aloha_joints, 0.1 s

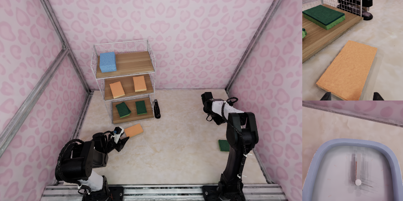R joints 3 118 84 -42 44 71, 433 -401 74, 19 -68 -71, -96 -27 0, 90. L joints 6 91 10 51 42 23, 305 222 54, 70 -60 -38, -65 -76 -1, 45. Camera -113 57 894, 64 0 -77, -1 -100 -1
[0.107, 1.581, 0.171, 0.885, 0.741, 0.393, 0.48, 0.048, 2.064, 1.473, -0.734, 0.763, 1.248, 0.96]

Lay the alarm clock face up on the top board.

[0.144, 1.572, 0.211, 0.769, 0.811, 0.451, 0.92, 0.125, 2.005, 1.439, -0.749, 0.756, 1.220, 0.83]
